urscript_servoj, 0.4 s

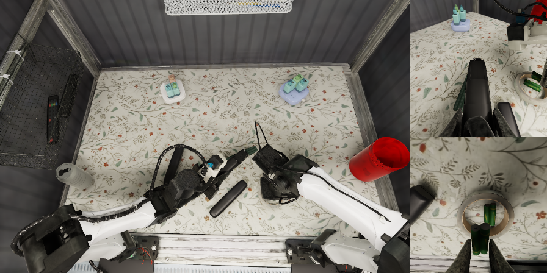R joints 38 79 49 -58 2 36, 172 -171 71, 3 1 -100, 5 -100 -1, 19. L joints -55 79 27 28 -4 -2, 231 -7 121, 58 -70 -42, -77 -63 0, 33. Camera -1 -3 868, 42 7 -90, 2 -100 -6
servoj([0.6607, 1.3728, 0.8582, -1.0148, 0.0279, 0.6322]) # right
rq_move(202) # right
servoj([-0.9607, 1.3790, 0.4671, 0.4881, -0.0780, -0.0375]) # left
rq_move(162) # left

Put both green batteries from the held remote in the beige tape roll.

servoj([0.6683, 1.4284, 0.7766, -0.8858, 0.0369, 0.6059]) # right
rq_move(255) # right
rq_move(255) # left
